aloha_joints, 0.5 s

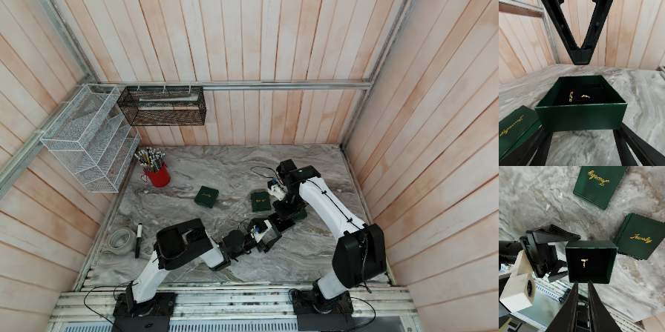R joints 20 90 77 -75 -9 -10, 255 -183 152, -3 17 -98, 50 -85 -16, 14. L joints -62 130 47 77 -3 5, 246 -152 69, 50 -86 -10, -87 -49 -9, 79. Camera -116 -65 913, 63 0 -78, -1 -100 -1
[-1.085, 2.260, 0.816, 1.346, -0.053, 0.082, 0.84, 0.353, 1.562, 1.349, -1.312, -0.161, -0.171, 0.15]

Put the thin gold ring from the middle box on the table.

[-1.085, 2.260, 0.816, 1.346, -0.053, 0.082, 0.81, 0.345, 1.563, 1.295, -1.264, -0.164, -0.178, 0.19]
